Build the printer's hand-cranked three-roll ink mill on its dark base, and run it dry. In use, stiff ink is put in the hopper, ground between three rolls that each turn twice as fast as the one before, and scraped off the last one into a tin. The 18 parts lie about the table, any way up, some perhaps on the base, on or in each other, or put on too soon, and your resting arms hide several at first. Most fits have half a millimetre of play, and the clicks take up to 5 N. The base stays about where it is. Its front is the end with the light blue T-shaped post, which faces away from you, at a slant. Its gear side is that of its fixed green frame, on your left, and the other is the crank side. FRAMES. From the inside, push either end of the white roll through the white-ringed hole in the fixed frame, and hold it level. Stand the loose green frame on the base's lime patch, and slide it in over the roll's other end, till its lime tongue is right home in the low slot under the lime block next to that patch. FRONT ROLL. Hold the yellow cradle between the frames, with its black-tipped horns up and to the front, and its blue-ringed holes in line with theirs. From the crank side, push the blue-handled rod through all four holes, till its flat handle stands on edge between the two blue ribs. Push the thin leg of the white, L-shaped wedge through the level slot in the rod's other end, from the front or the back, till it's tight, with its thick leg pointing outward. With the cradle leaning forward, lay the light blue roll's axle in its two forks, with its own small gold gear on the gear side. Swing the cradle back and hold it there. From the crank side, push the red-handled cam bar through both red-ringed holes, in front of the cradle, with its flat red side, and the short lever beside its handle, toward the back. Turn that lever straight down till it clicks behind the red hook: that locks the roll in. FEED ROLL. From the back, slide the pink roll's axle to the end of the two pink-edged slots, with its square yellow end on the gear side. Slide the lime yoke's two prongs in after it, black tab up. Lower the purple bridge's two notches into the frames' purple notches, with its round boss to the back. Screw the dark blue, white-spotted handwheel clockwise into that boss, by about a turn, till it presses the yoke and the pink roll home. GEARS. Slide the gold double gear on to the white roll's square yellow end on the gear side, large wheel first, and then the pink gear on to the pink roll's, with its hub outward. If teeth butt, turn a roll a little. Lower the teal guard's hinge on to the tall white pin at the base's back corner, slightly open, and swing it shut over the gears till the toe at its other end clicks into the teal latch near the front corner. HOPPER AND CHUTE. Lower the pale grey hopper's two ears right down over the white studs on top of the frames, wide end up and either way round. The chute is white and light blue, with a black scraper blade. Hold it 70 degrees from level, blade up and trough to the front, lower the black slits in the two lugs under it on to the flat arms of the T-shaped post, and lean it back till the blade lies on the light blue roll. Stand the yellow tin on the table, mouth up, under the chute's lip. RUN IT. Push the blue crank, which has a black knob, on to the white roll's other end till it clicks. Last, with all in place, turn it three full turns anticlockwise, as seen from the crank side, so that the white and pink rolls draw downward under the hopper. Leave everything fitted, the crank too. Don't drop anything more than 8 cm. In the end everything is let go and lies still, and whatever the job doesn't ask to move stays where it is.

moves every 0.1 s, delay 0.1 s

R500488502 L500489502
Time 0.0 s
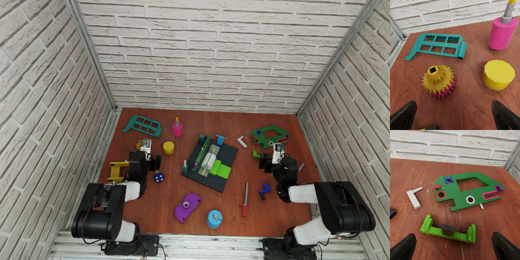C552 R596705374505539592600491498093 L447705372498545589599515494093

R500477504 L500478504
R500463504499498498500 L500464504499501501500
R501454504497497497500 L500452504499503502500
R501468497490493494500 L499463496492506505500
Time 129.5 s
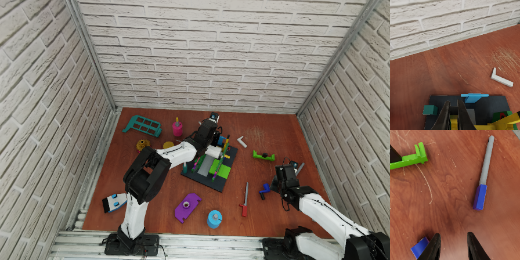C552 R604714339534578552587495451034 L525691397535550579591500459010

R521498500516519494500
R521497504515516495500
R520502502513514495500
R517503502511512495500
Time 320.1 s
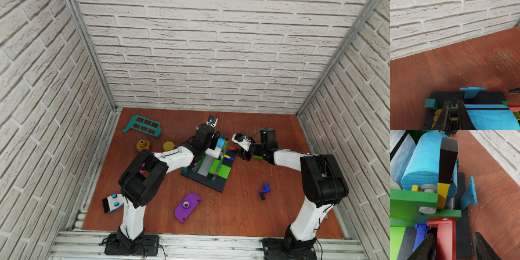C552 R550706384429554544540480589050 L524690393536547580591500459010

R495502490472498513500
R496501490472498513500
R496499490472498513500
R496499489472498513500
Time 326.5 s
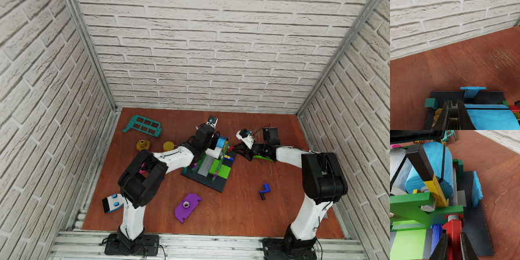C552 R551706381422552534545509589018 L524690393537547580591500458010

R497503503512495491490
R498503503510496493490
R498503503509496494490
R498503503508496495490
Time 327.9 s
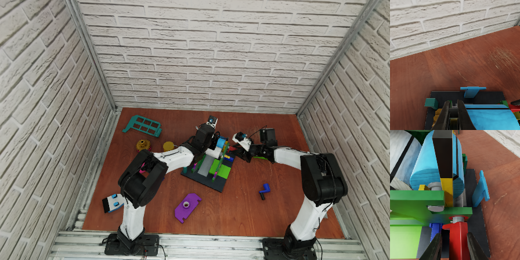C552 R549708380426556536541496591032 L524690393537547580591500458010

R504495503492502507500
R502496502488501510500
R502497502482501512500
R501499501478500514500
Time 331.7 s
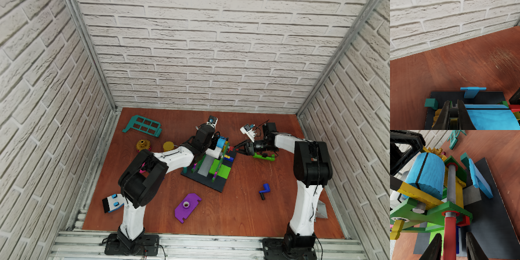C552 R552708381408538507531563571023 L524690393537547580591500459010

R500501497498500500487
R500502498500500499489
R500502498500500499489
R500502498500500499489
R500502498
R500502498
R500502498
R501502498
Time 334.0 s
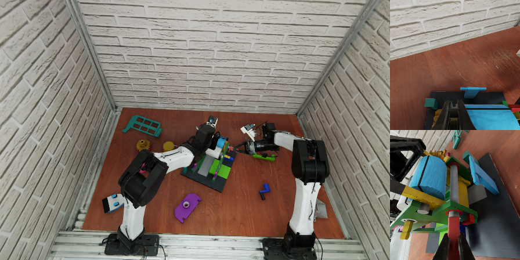C552 R552707381406533502527575561013 L524690393536547580591500459010

R495499502487500506490
R493500504491500505490
R492500505493501504490
R492500505495501503490
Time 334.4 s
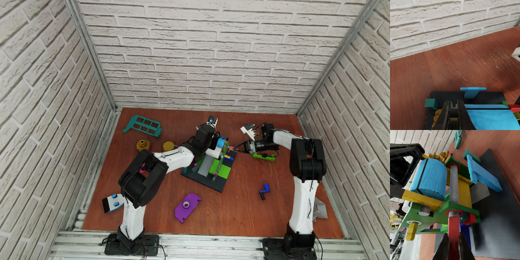C552 R551707381404529499524581554013 L524690393536547580591500459010

R492500506496500503490
R493500505497500503490
R494500505497500503490
R494500505497500503490
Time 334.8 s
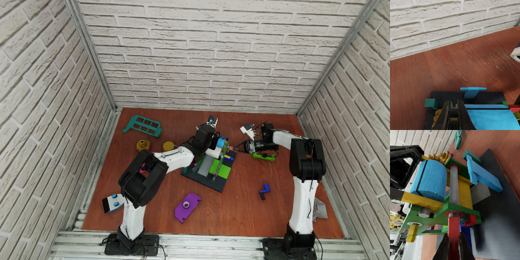C552 R551707381404529499524582552013 L524690393536547580591500459010

R494500505497500503490
R495500505
R496500504
R499499503
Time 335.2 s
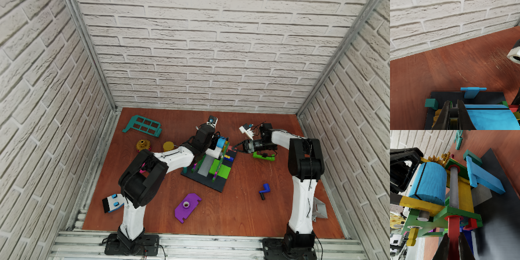C552 R550707381404527498522584550013 L524690393536547581591500459010

R499499503
R499499502
R499499502
R499499502
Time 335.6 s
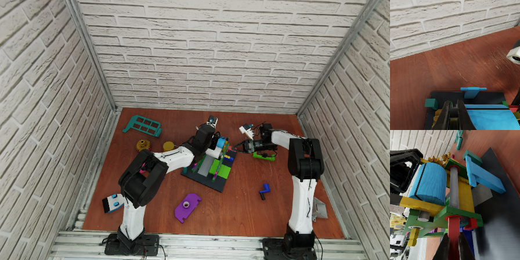C552 R550707381403526498522585548013 L524690393536547581591500459010

R499499502
R499499502
R499500502
R499500502
R499499502
R499499502506500498490
R499500503510500496490
R499500503514500494490
R499500503518500492490
R499499503521499491490
R499500503522499490490
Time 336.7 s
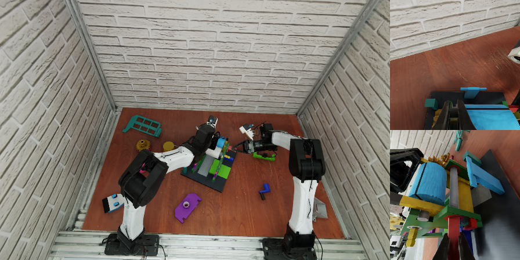C552 R550707381404528500524582552013 L524690393536547581591500459010

R499500503523499490490
R499499503524499489490
R499499503524500489490
R499499503523500490490
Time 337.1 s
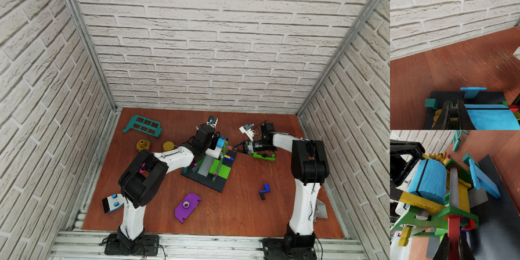C552 R550707381406533504528573563013 L524690393536547581591500459010

R499499503519499492490
R499499503514499493490
R499499503511499494490
R498499503510499495490
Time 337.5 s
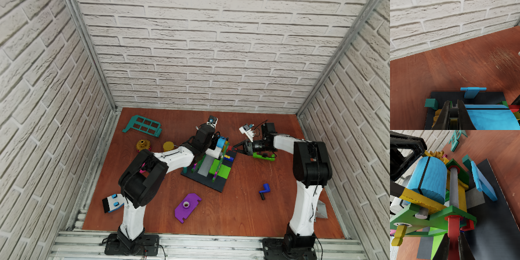C552 R550707381407536507531566569012 L524690393536547580591500459010

R499499503510499495490
R499499503510499495490
R499499502510499495490
R498499502510499495490
R499499502510499495490
R499499503510499495490
R499499503510499495490
R498499502510499495490
R498499502510499495490
R499499502514499493490
R499498503519499491490
R499498503523499490490
R499498503525500489490
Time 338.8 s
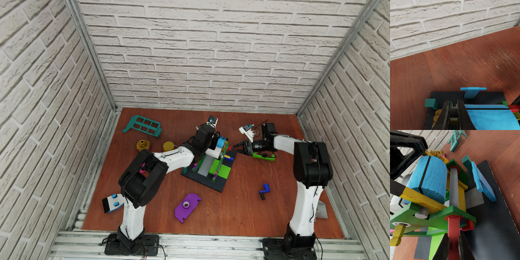C552 R550707382408538509532561572013 L524690393536547581591500459010

R499499503526500488490
R499499503526500488490
R499499503525500488490
R499499503524500488490
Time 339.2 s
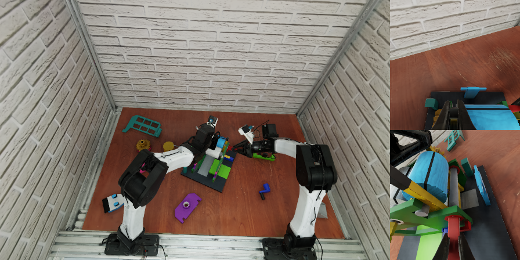C552 R550707382411543517537545581012 L524690393536547580591500459010

R499499503524500489490
R499498503524499489490
R499498502524499489490
R499498502525500488490
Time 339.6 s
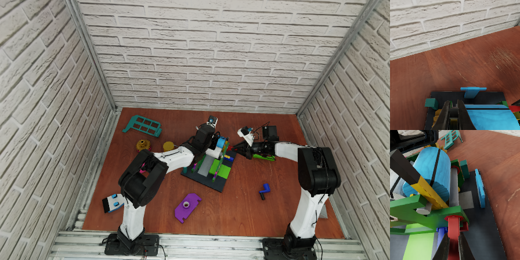C552 R550707382414546524540529587012 L524690393536547580591500459010

R499498502526500488490
R499498502525500488490
R499498502523500489490
R499498502522500489490
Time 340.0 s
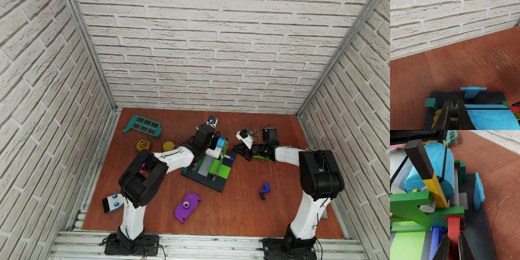C552 R550707382418548532541509591012 L524690393536547580591500459010

R499498502518500491490
R499498502513500493490
R499498502510499495490
R499498502509500495490
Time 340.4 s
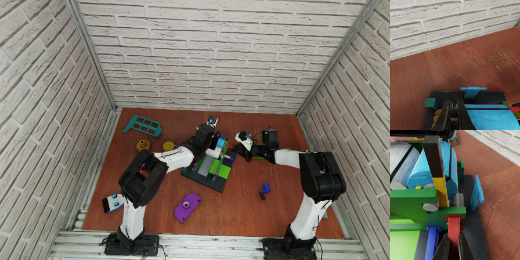C552 R550707382420548537541499591012 L524690393536547580591500459010

R499498502509500495490
R499498502509500495490
R499498502509500495490
R499498502509500495490
R499498502509500495490
R499498502509500495490
R499498502509500495490
R499498502509500495490
R499498502509500495490
R499498502509500495520 L500500500500500500520
R499498502509500495520 L500499500500500500520
R510492496508500495516 L495493489500500500516
R526485489506500497500 L491485479
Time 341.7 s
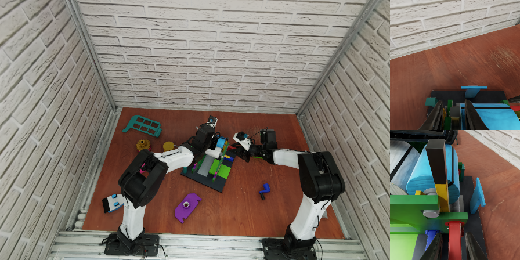C552 R548708382421549538541495591031 L523691393536548580591501459028

R537471485504501498500 L482473472500500502500
R540455484504501499500 L475461472500499504500
R536451482502502501500 L471462484501499508540
R531456479499503502500 L466468495501499511540
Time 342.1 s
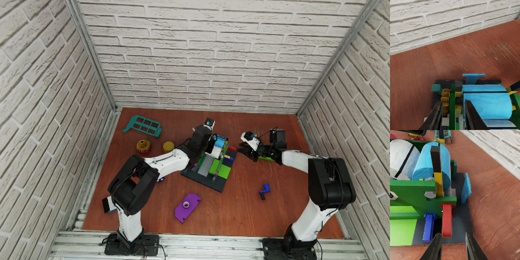C552 R558701381425550544544489589031 L518687385535551578591502458037

R530461479497504502500 L463482502499499515528
R530463478496506502500 L459488506498499517508
R531461477496507502500 L460482507499500516500
R530459477497508502500 L462477506500502515500
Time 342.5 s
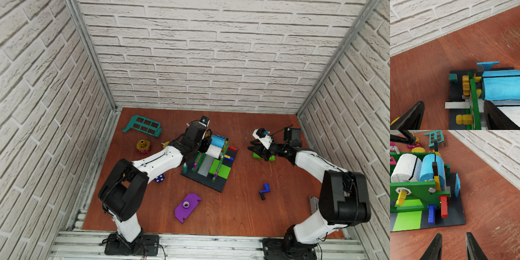C552 R568690376429551548551491585031 L508686384526561575590513458074

R530460475497509502500 L463474504500503515500
R529462472497510502500 L463475503500504515500
R528465470496511502500 L463477501499504515500
R527466467495512502500 L462480498498504514500
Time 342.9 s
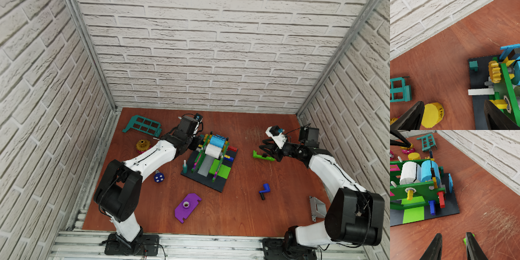C552 R578680371434552555560492579031 L496686386516568571586526456075

R526468465495513502500 L462482496497505514500
R525470464495513502500 L462483494496505513500
R521474464495512502500 L461485492495506513500
R518478466495511502500 L460488489495507514500
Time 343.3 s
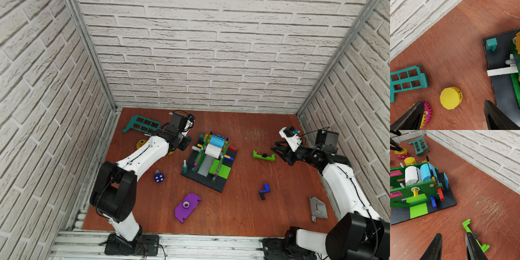C552 R586670362442553562570495571031 L483687384507576564579535450075

R513483470495509502500 L464489489495507512500
R508489478496506502500 L465492486495507512500
R504493486497504502500 L465496484494508511500
R502495491498502501500 L466497483494507510500
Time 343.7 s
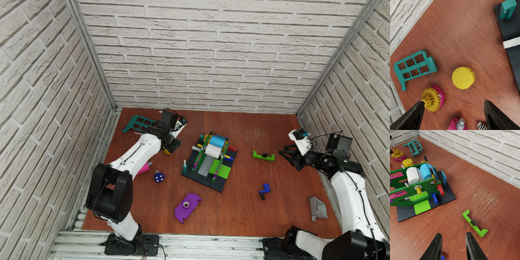C552 R590666355446554564576498565031 L471689381499583556572540442075

R502495493 L466503479492508510500
R502494494 L467509476490508510500
R502493495 L467513473489509510500
R501493495 L468514472489509508500
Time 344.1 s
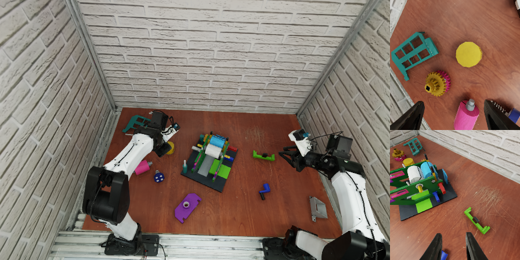C552 R590667354446556564577500564031 L460693375493588546564540434075

R500494497 L470514471490509507500
R500496498 L471513471490509506500
L481506479494507504500
L482508480494507504500
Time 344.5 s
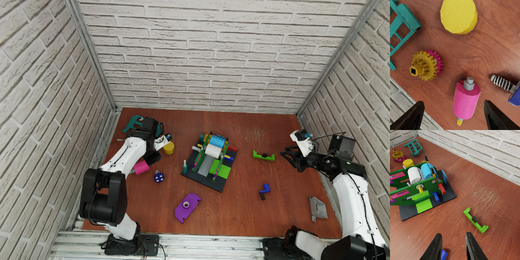C552 R590665353447555565577499563031 L449700366488594533556534425075

L484509481494507503500
L482511479493507503500
L484509482494506502500
L490504487497505501500
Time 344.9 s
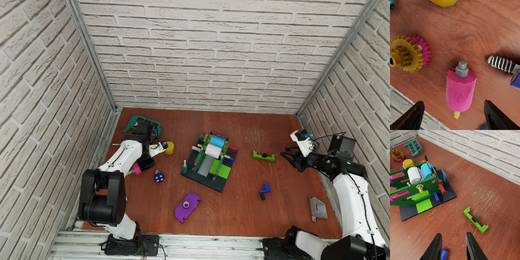C552 R590665353447555565577499563031 L444706360486596525551528419075

L494505493499504500500
L496505497500503500500
L496505500
L497505503
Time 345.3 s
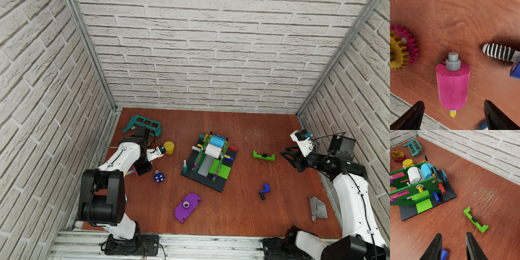C552 R590665353447555565577499563031 L441709357486597521548525416075

L497506503
L497507503
L497508503501501499500
L497508503
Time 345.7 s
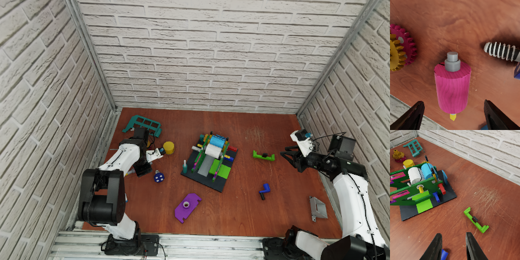C552 R590665353447555565577499564031 L440711357485597521547526416075

L498506503
L499503503
L500500503
L500500502
